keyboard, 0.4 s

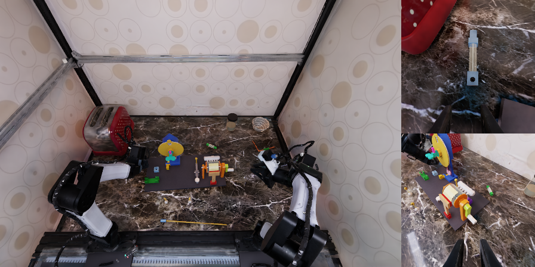R 232 680 369, -70 46 55, 62 1 78, 19. L -335 847 502, -26 74 62, 94 5 33, 35. Camera 885, 0 77 64, 100 0 0

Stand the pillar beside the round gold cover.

L> w1
